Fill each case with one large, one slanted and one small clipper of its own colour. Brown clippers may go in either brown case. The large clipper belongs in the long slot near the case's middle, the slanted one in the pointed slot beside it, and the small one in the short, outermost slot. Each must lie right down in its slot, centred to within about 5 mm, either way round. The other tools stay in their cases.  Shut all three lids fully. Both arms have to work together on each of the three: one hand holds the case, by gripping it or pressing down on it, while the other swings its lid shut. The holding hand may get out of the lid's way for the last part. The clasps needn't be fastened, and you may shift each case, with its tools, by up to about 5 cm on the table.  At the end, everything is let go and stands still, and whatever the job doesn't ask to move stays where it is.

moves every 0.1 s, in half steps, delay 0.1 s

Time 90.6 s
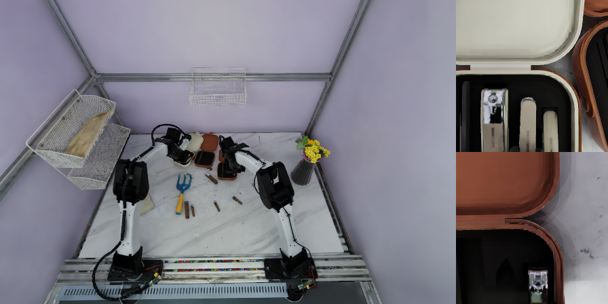C551 R508714393502595530600500495011 L438715415520590539590499456010

R496484507505500503490 L501486503
R496484507505500503490 L501490503
R496484507505500503490 L502494501
R497486505
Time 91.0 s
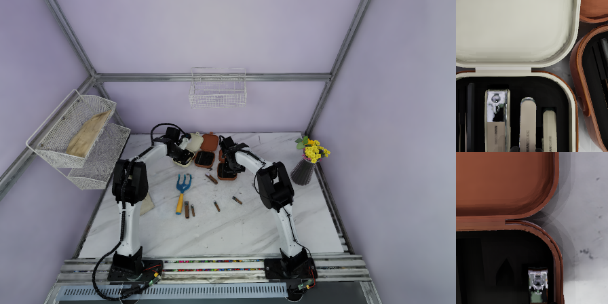C551 R508714393502595531600500495011 L438713415521589541590499456010

R498488503
R499492502
hold
R501506498
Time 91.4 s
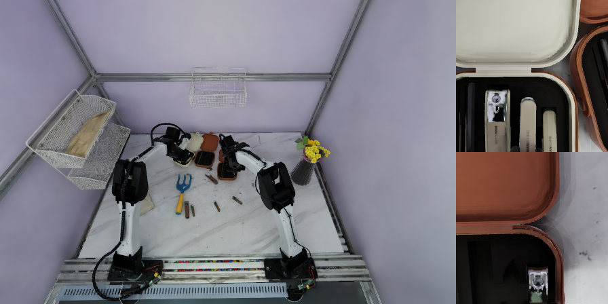C551 R507711394500594533600501495011 L438713415521589541590499456010

R502506497
R502506497
R502506497
R502506497
R502506497
R502506497
R502508497496498500490 L498500499497500501491
R503510495494498499490 L497502498
R504512493491498499490 L497504498493500503491
R504514493491496499490 L497504498493500503491
R501514494491496499490 L498506499493500503491
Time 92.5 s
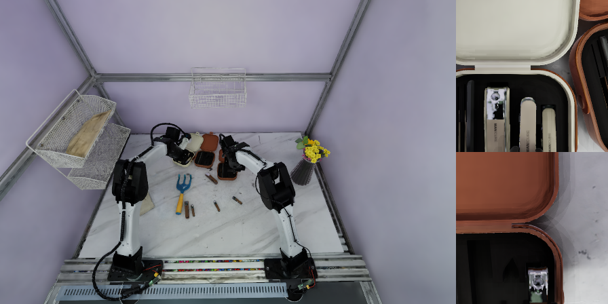C551 R507711393500595533600501495011 L438712415520589540590499456010

R502514497491496499490 L496516495493500503491
R501512498493496500490 L497524493492500505491
R501514498493496500490 L496524495493500503491
R502516497493496500490 L496522495493500503491
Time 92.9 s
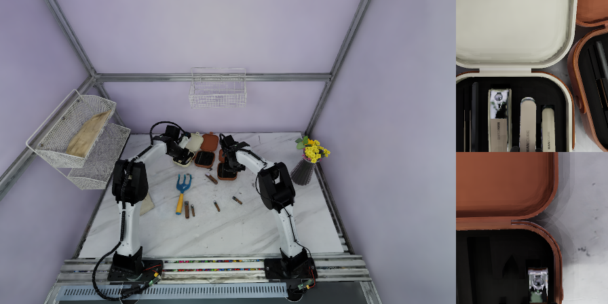C551 R507711393500595532600502495011 L438711415520589540590499456010

R501516498494496499490 L495522497493498503491
R501516498494496499490 L497522498495500504491
R499516497494498499490 L498520499
R500514496 L498522499
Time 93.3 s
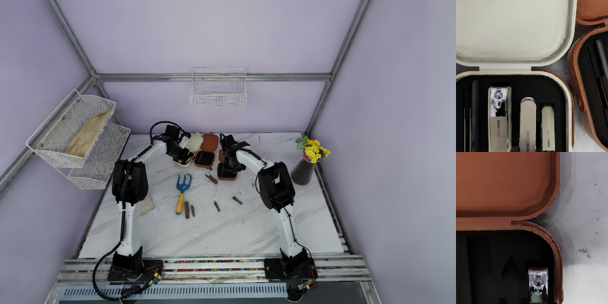C551 R507712393499595530600502496011 L438711415520590539590499456010

R501506498 L498520499
R500500500 L498512499
hold
L502496501
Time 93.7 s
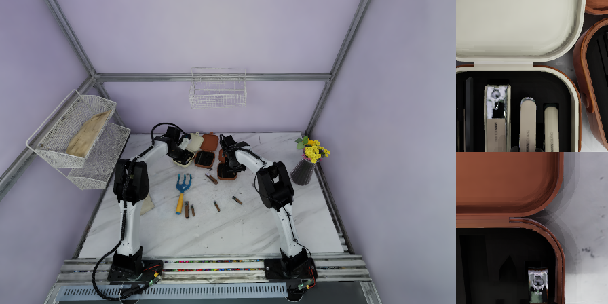C551 R508713393500596528600501497011 L437714414519591537590499456010

L502496501
L500496500
L499496502
hold
L502496501
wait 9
L499498502
L500500500
R500502500 L500502500
R500504500 L500506500498500499491
R500506500 L498510499
R502510501 L501512498
R502512501498500499490 L501514498
R503516499 L501516498
R501516498 L499516497
R501514498 L499516497496500500491
R500512500 L500516496
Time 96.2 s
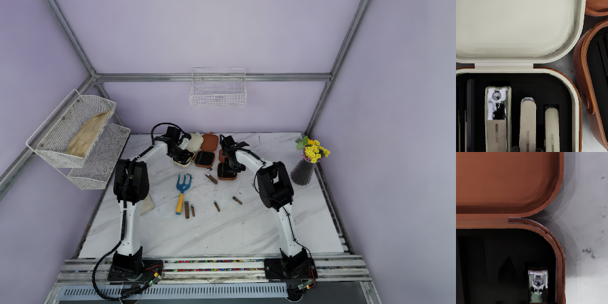C551 R508714393500596528600501497011 L437714415519591538590499456010

R500512500 L500516496
R500512500 L500516496
R500512500 L500516496
R500510500 L500516496
R501510498 L500510496
R502508497 L502504497
R503508495
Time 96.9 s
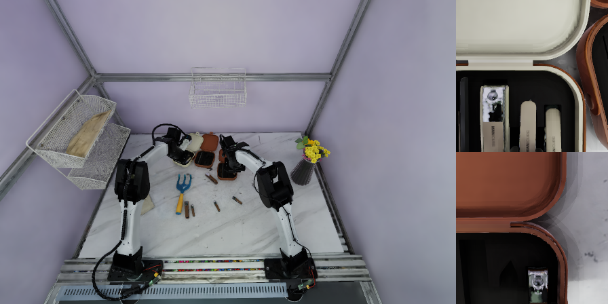C551 R507714393500596528600501497011 L437716414519591536590499456010

R503508495
R503508495
R503508495
R503506495 L500500500500500500514
R503504495 L500500500500500500506
R502498497500500500490 L500498500
